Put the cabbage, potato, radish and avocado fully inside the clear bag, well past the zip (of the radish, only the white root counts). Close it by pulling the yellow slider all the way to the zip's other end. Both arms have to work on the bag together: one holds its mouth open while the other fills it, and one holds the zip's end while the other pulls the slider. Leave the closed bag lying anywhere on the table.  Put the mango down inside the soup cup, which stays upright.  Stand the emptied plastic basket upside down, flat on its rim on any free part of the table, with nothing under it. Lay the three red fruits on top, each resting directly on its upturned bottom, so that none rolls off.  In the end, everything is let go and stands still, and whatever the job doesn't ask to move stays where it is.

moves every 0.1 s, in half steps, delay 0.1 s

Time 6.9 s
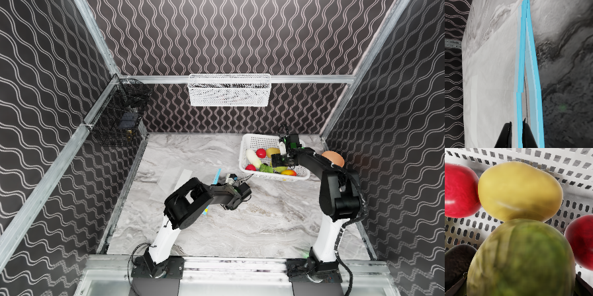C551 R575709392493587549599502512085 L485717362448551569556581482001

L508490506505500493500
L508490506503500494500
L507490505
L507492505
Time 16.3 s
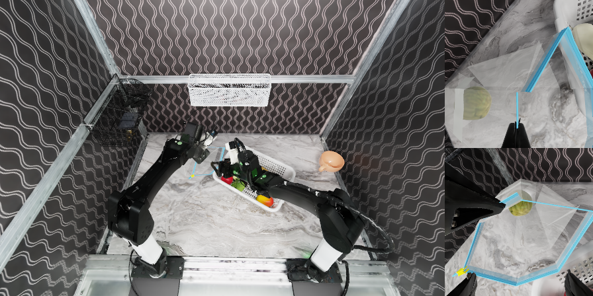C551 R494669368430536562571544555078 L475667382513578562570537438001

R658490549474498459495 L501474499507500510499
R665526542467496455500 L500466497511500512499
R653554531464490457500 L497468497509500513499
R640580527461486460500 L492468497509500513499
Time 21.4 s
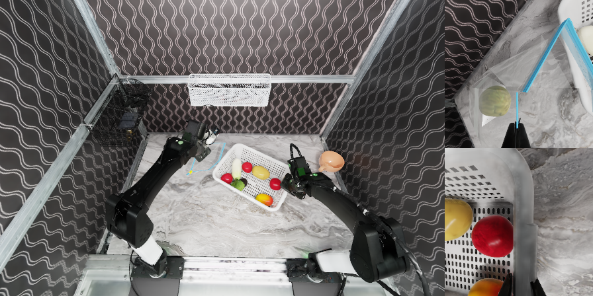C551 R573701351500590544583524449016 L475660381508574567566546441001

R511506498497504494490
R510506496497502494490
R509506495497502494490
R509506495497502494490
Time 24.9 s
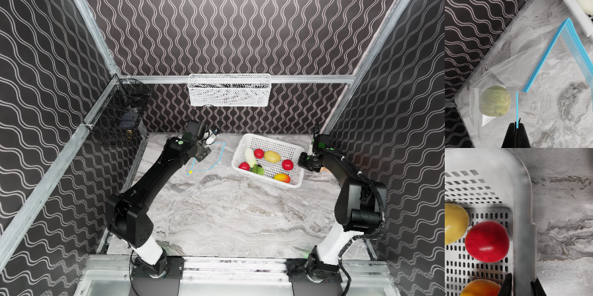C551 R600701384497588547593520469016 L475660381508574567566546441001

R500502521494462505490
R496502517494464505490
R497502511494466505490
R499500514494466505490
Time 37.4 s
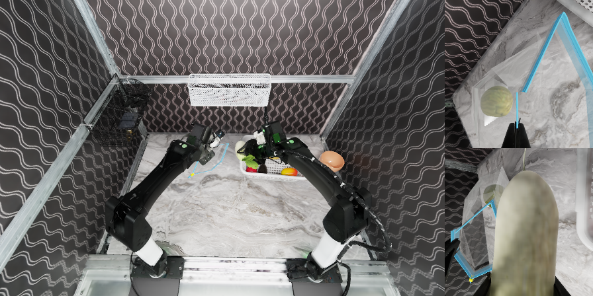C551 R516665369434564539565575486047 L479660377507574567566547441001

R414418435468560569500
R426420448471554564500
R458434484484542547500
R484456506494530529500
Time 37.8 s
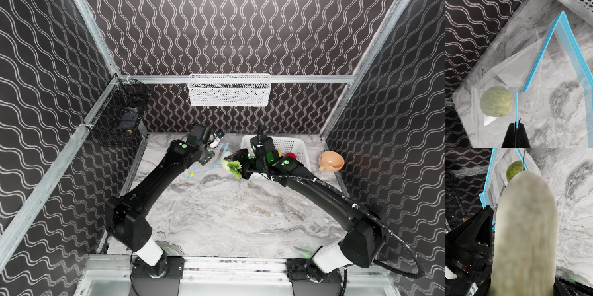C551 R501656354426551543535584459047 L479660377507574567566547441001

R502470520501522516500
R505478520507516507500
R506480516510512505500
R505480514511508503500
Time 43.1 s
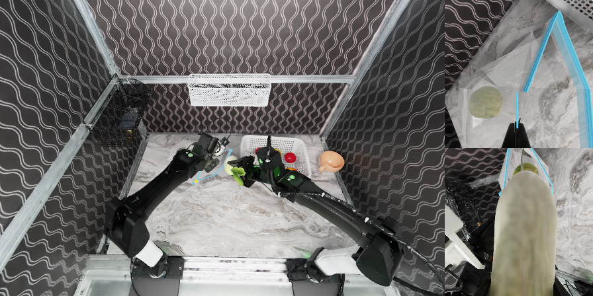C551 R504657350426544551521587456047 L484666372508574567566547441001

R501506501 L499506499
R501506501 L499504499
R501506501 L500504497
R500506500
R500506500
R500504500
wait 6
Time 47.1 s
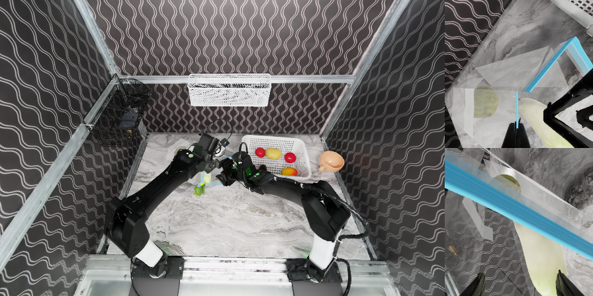C551 R488686366427547549524585454064 L484667372507574567566547441001

R495484510
R497492506
hold
R521488484
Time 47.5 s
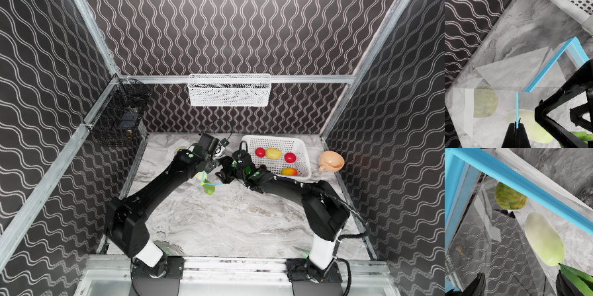C551 R487684368426545551522587455064 L484667372507574567566547441001

R541474468
R566454448
R587434432
R609436439499498487500
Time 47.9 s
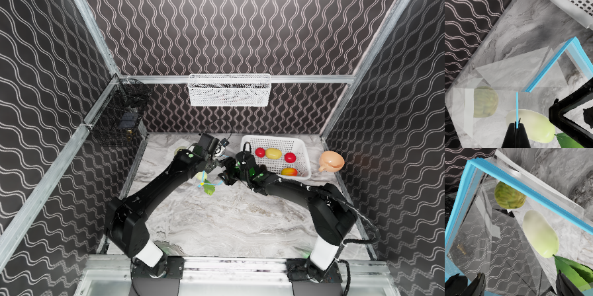C551 R494678364427544553520587455064 L484667372507574567566547441001

R623458445497494473500
R631514481491490443500
R633566506484486420500
R628590527478476407500
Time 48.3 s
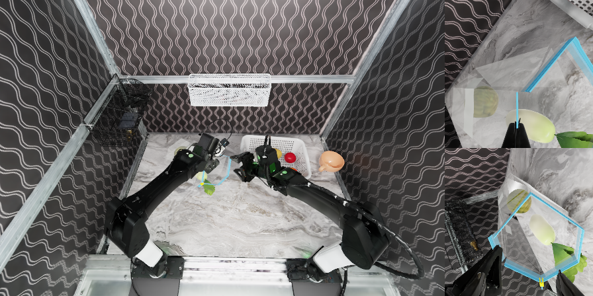C551 R510669364434549556528586458064 L484667372507574567566547441001

R629602529471468402500
R635612521462460402500
R640610511456452404500
R641602504449444411500
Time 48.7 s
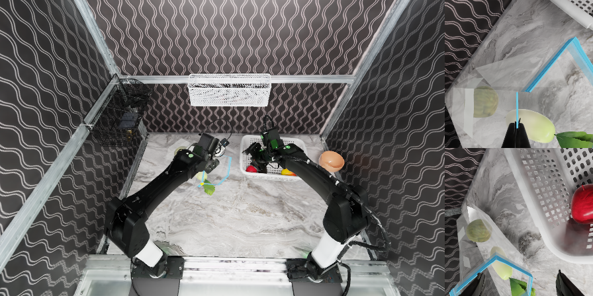C551 R531680380459579545567560456064 L484667372507574567566547441001

R642592498443440417500
R628582486440440428500
R616572470438442438500
R579550442445456458500
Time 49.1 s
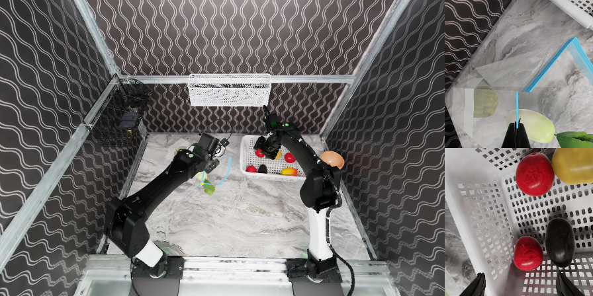C551 R549691392482595525591526467064 L484667372507574567566547441001

R549530423455470474500
R530514414461482484500
R517504433472488490500
R511500447478492493500
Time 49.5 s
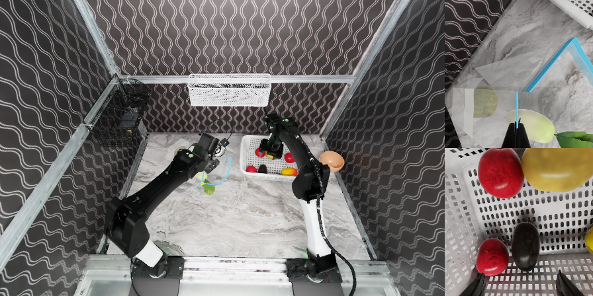C551 R555695389490599513596513474064 L484667372507574566566547441001

R509502454482494495500
R506500459483496496500
R506500468486496496500
R504500475490498498500
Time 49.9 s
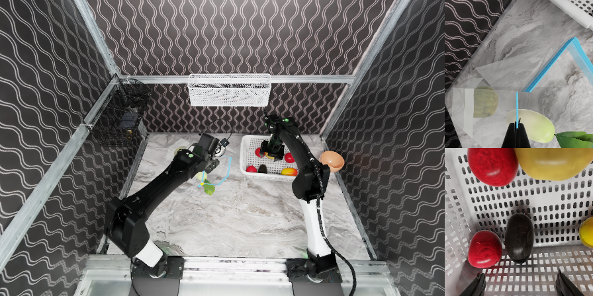C551 R556695385491599508596510476064 L484667372507574566566547441001

R502498485
R499498493
R497496497
R497492500
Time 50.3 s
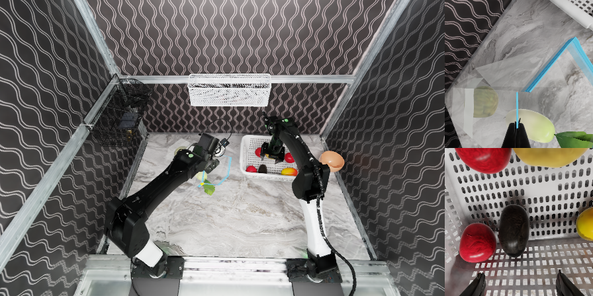C551 R556696383492600503597508476064 L484667372507574566566547441001

R499490501
R499490501
R499490501
R499494501
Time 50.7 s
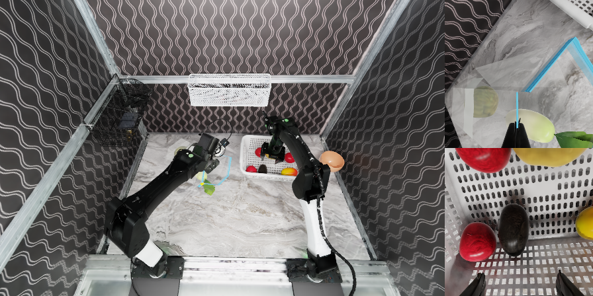C551 R556695383492600504597509476064 L484667372507574566566547441001

hold
hold
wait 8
R491528502500512500508
R484552501499526501508
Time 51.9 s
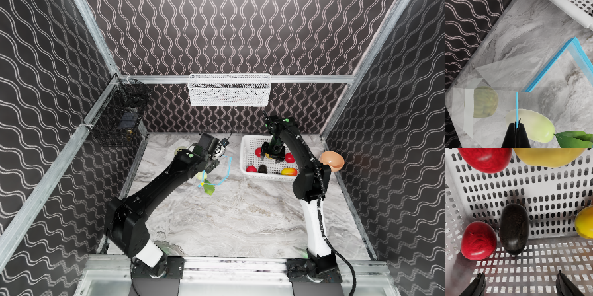C551 R556695383492600504597509476065 L484667372507574566566547441001

R479578503499536501505
R474584513503542503500
R478576523507534505500
R483564526510526505500
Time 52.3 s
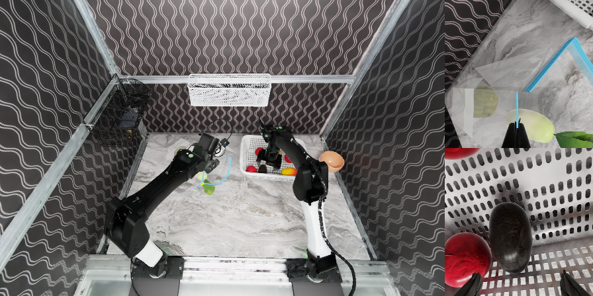C551 R554708380494600499592506462071 L484667372507574566566547441001

R487556528511516503500
R489558524508510503500
R489540518507506502500
R491526514504504502500
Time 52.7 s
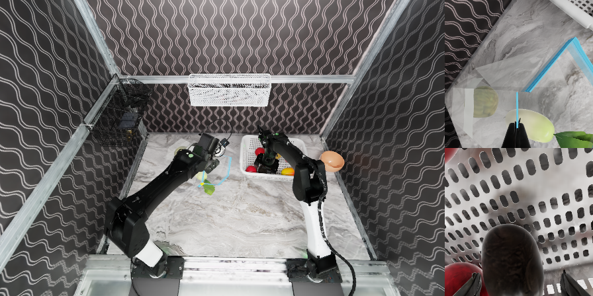C551 R553717382493600503589508455071 L484667372507574566566547441001

R492518510
R494516503
R496516501499502501495
R496516498497500500495
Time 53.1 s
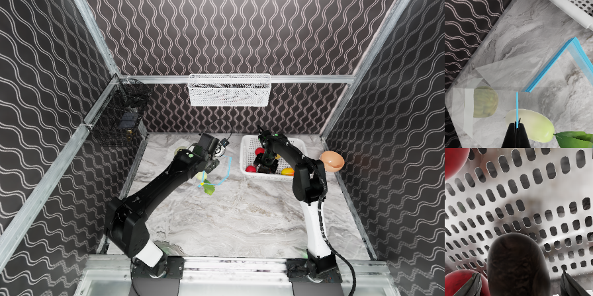C551 R552718383492600506589509455070 L484667372507574566566547441001

R496514498497500500492
R497514497497500500492
R500514497497500500492
R503514497496500498492
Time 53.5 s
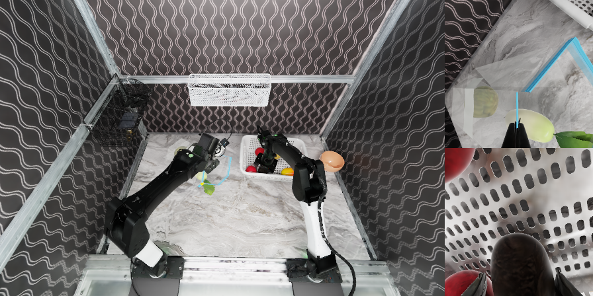C551 R551718384492599506589510455059 L484667372507574566566547441001

R503514497496500498492
R503510497496500498492
R501502499499500499492
R503496500500500500492
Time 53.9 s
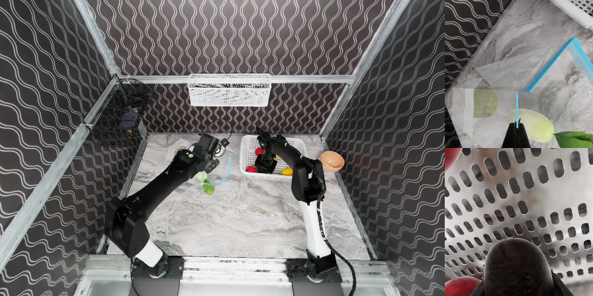C551 R551720383493600504589509455049 L484667372507574566566547441001

R501494501500500500492
R500494500500500500492
R501494501500500500492
R501496501500500500492
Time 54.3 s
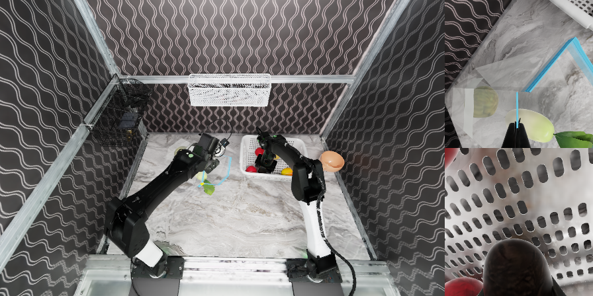C551 R551720383493600504589508455041 L484667372507574566566547441001

R501496501501500501495
R501498501501500501495
R500498500500500500506
R501498501
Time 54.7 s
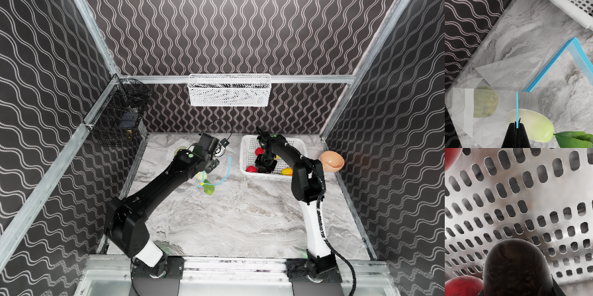C551 R551720383493600504589508455041 L484667372507574566566547441001

R503498500
hold
R501470501
R501438501
R501398501
R502374496
R497364481500504500500
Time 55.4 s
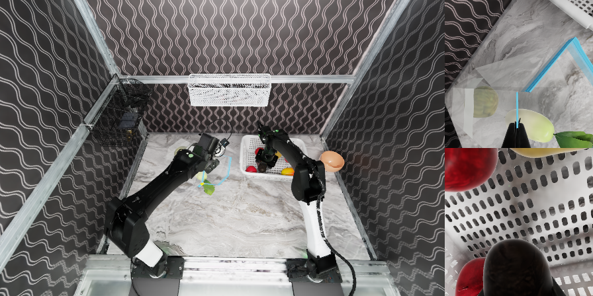C551 R550706386491599509589512455041 L484667372507574566566547441001

R490366466500508500500
R456404440511518512500
R419436425526524525500
R391460421544530536500
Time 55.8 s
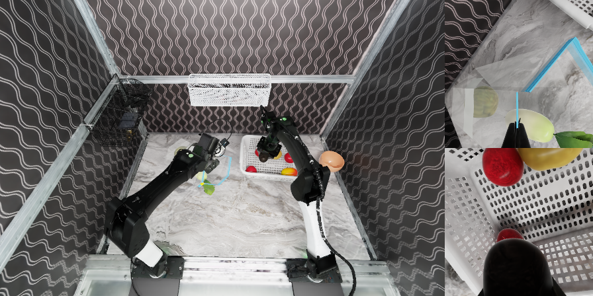C551 R547691378490599510586514450041 L484667372507574566566547441001

R366436465575538550500
R354420506595542560500
R356422517596546567500
R362418520586546573500
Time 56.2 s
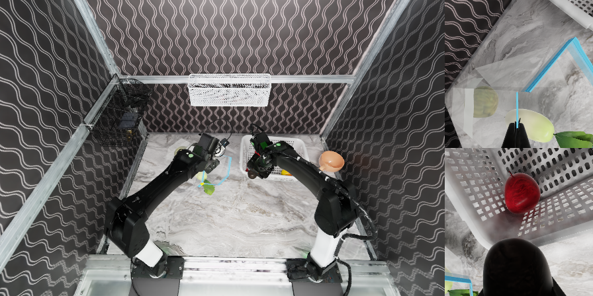C551 R528689363476589538574543448041 L484667372507574566566547441001

R369408516578544583500
R379388518571540590500
R390376513563536594500
R425382522550528573500
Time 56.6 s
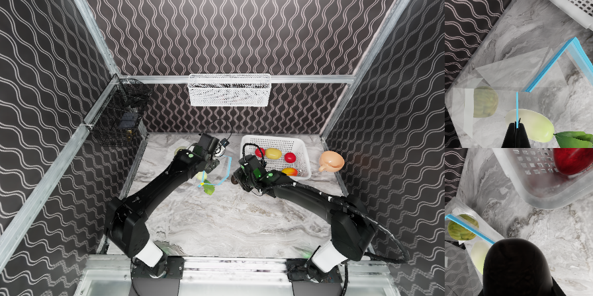C551 R510687358460566563548574453041 L484667372507574566566547441001

R459396529538520554500
R471424545528516537500
R468456551523512525500
R460484558519508518500
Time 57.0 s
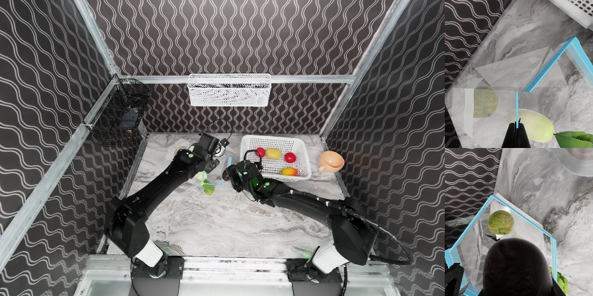C551 R503681361454553571532585458041 L484667372507574567566547441001

R453500564516506515500
R450500567519506515500
R446492568520504517500
R444490570522504518500
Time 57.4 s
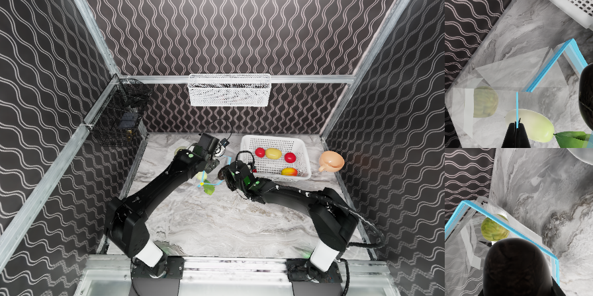C551 R498691366455555571533584456041 L484667372507574567566547441001

R446490568520504517500
R450486561520504517500
R455480557519504515500
R470468544518504514500
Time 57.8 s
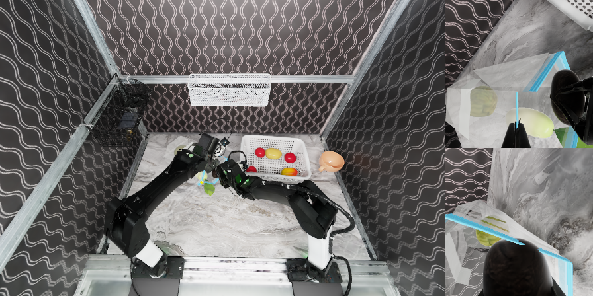C551 R491697373454553571531585457041 L484667372508574567566547441001

R480460532518504514500
R489456524516504512518 L497502497
R490456522516504512518 L497502497
R492458521515504511512 L497502497
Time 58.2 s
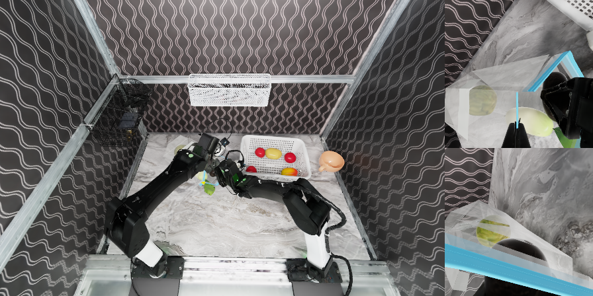C551 R488698375454552572531586458052 L484667372508574567566547441001

R492458521515504511500
R493462520515504511500
R494466517512502510500 L499502499
R492470512510502508500 L499504499
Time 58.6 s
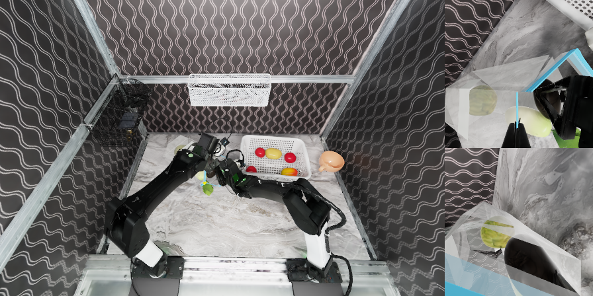C551 R488696377453548574528588461058 L484666372508573567566547441001

R494478508508500506500 L497506497
R511470485504500504500 L499508496
R526460463 L499508496
R546448434 L499508496
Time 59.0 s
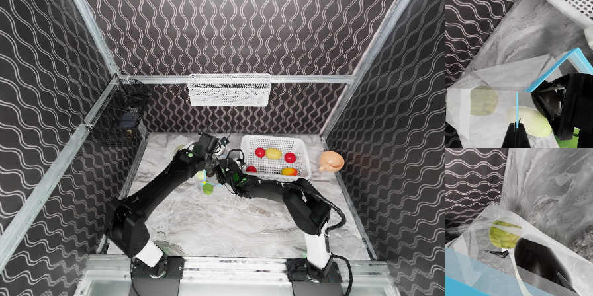C551 R488693377453544576525590463058 L484666372507574567566547441001

R565440414 L501506499
R578440399501496489524 L500504500
R585456388498492474524 L501504501
R595498400501484445513 L500504500
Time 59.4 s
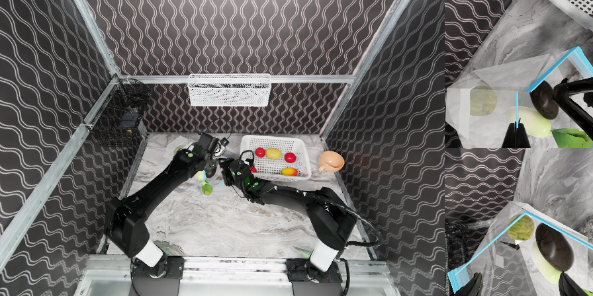C551 R497679368452539579522592468075 L484667372507574567566547441001

R599530418504478421500 L501504501
R601560433505474404500
R605574437504472394500
R609574444504468391500
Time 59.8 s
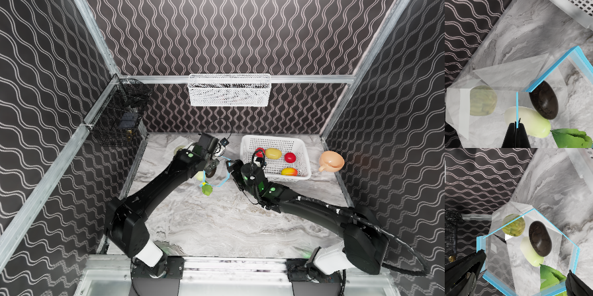C551 R508673359456543579547586479081 L484667372507574566566547441001

R610566451504466391500
R611560464502462393500
R610560473498458391500
R607558484492454393500
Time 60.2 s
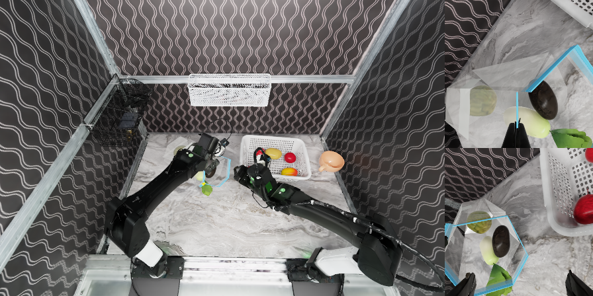C551 R523677356468555577584554497081 L484667372507575566565546440001

R601550492489450396500
R591536502488446400500
R580534505483442404500
R575544511478440404500
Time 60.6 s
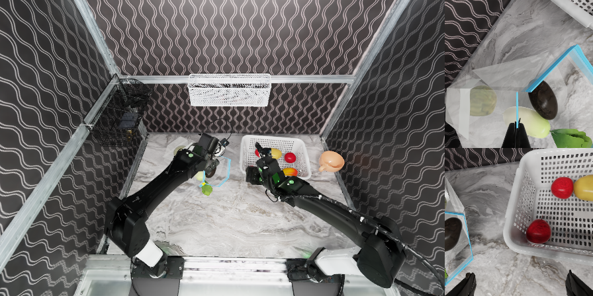C551 R536677360480563575598517512081 L484667372507575566565546440001

R573554515473440405500
R573558520469436406500
R570556526467436411500
R566556537465432413500
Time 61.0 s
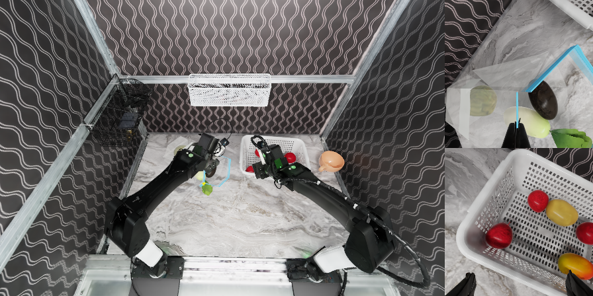C551 R547679370493571570591476534081 L484667372507574566566547441001

R563558543463432418500
R561564555457430420500
R556570562454428423500
R553574571451428425500
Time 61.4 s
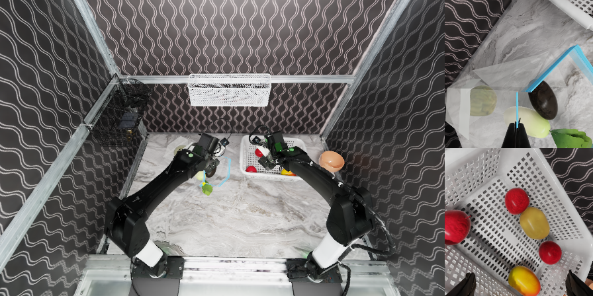C551 R557682385504578563563449558081 L484667372508574567566547441001

R552578569448428428500
R547574555448434434500
R545570540449440441500
R533558500455458457500
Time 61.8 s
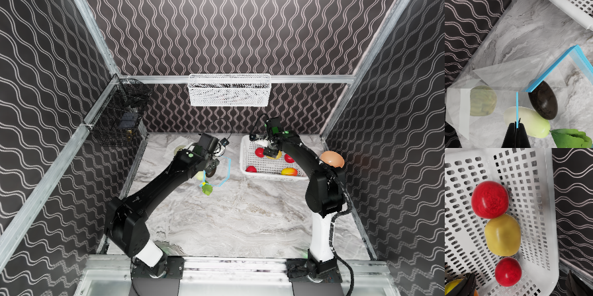C551 R564688406513582556525442578081 L484667372508574567566547441001

R523548469462474473500
R514542447465486483500
R511534450471492489500
R509532454475496493500
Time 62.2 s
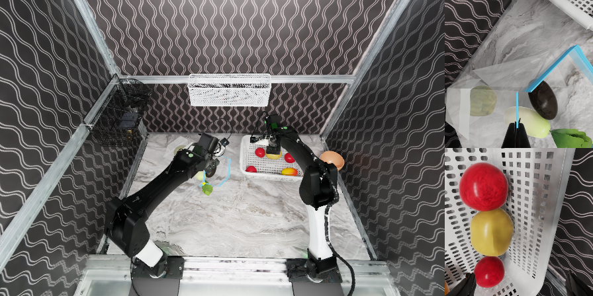C551 R567691409517584552507446584081 L484667372508574567566547441001

R509532457476496495500
R508530461478498496500
R504526466480498496500
R503522470485500498500
